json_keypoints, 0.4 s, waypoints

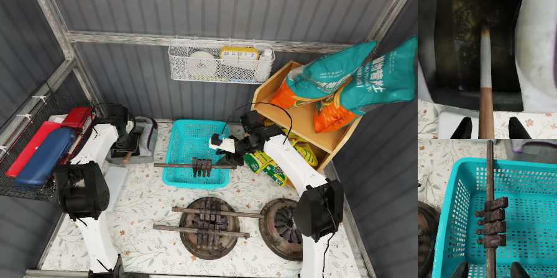R 403 -7 193, 2 72 -69, 100 4 7, 39. L 474 380 120, 30 14 -94, 8 -99 -12, 34. Camera -47 17 871, 62 2 -78, 6 -100 2
{"right": {"points": [400.8, -93.8, 275.7, 373.6, -8.3, 190.8, 432.5, -5.7, 195.0]}, "left": {"points": [438.0, 363.0, 233.2, 475.9, 352.7, 116.6, 471.5, 406.4, 123.1]}}

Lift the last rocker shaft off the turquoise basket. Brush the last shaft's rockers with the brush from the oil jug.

{"right": {"points": [400.5, -93.9, 273.6, 373.2, -8.6, 188.4, 432.8, -6.1, 192.7]}, "left": {"points": [439.3, 363.4, 232.6, 478.5, 353.6, 116.3, 473.9, 408.2, 123.2]}}
